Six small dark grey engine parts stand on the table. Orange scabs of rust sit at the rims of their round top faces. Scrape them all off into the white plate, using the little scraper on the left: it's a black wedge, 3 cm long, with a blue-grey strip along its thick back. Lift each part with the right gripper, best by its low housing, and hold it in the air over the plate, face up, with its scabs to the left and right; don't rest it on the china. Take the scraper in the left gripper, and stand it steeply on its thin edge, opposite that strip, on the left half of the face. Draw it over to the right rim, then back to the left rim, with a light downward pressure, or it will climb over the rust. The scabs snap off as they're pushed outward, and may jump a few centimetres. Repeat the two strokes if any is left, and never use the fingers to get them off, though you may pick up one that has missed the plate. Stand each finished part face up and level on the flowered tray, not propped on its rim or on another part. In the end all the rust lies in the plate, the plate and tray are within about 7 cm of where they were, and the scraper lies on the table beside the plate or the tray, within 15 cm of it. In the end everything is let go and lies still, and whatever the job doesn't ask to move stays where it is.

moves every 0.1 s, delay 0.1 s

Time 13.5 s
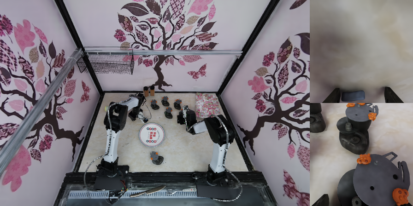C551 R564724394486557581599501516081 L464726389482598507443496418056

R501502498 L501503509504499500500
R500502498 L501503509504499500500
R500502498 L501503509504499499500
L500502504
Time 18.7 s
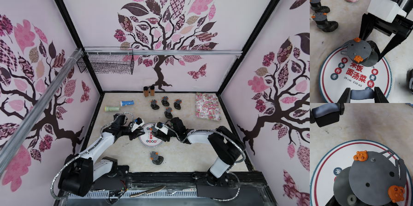C551 R510710347420556523527498596055 L487694343581553525533494406029

R499514492496497498490 L500498502
R500508493497498499490 L500498502
R500503494 L500499501
R500502495
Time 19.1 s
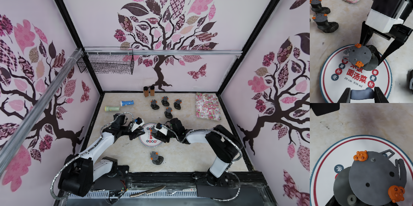C551 R509713346421558521526500597055 L487694344581553525533494406029

R501502496
R501502497
R502502498
R502502498
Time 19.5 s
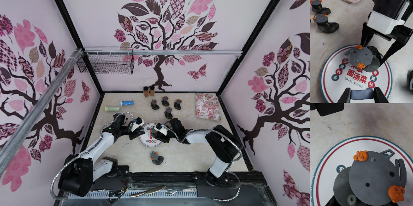C551 R509713345421557520525501597055 L487694344581553525533495406029

R502502498
R502502498
R502502498
R502502499
R502502499
R501502499
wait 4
L508498506499504498490
L517495511499507496490
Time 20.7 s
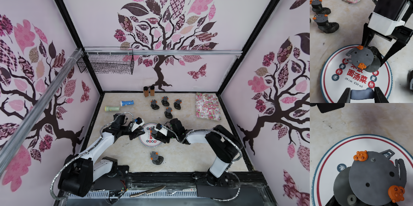C551 R509714345421558520525501597055 L487694344581553526533495406029

L528494515500509492490
L535493514502509487490
L535497511503507486490
L533500511503505487490
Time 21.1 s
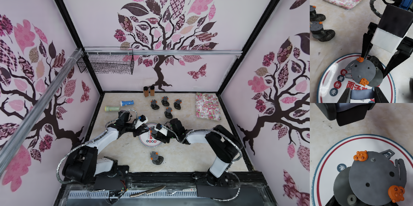C551 R509714345421558520525501597055 L495693348585549520526493404029

L524508508502503490490
L516515504501502493490
L508517501500501496490
L505518499500501497490
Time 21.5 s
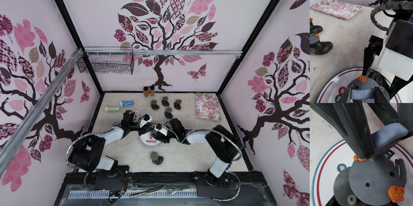C551 R509714345421558520525501597055 L502695351589541519523493403029

L503517498
L502518498
L508515499
L513512501
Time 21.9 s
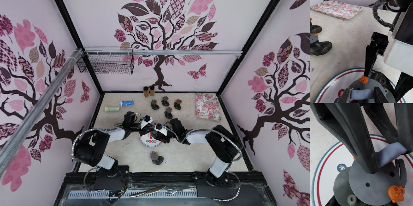C551 R509714345421558520525501597055 L504699352590539519523494403029

L517510504
L517507509
R499497501 L518504513
R498497501 L517503515
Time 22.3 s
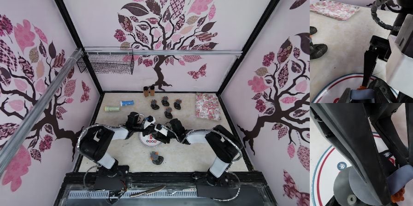C551 R510715344422559520526502596055 L509701352591539517521493403029

R496494499501498503490 L517499515
R492492497501496504490 L517495515
R489491493501494505490 L514494512
R487490491501493505490 L511494509503500499490
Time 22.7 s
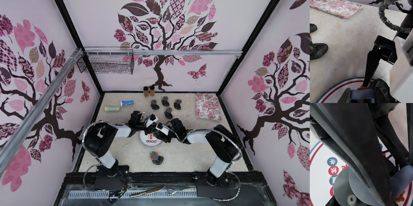C551 R513716347425562524532501595055 L512702355590541517523490403029

R486490489501492506490 L509494507504501498490
R485490488501491506490 L508494506504501498490
R485490488501491506490 L508494506504501498490
R485490488500491506490 L507494506504501498490
